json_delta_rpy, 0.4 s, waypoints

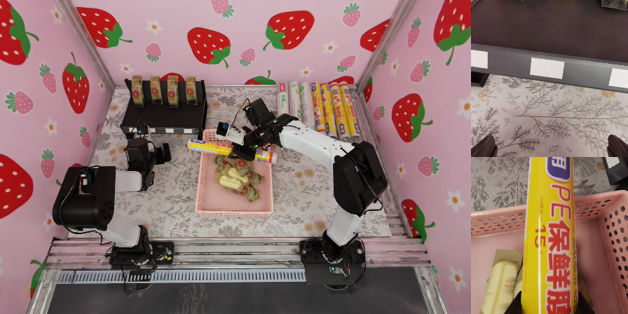R 306 12 139, 13 62 -77, 98 -20 0, 39. L 378 318 61, 85 9 -52, 11 -99 1, 94. Camera -167 -3 889, 51 1 -86, -1 -100 -1

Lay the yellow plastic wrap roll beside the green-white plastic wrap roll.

{"right": {"position": {"x": 126.2, "y": -50.6, "z": 11.7}, "rotation": {"roll": -1.3, "pitch": 1.1, "yaw": -29.4}, "grip": 0.36}, "left": {"position": {"x": 0.0, "y": 0.0, "z": 0.1}}}
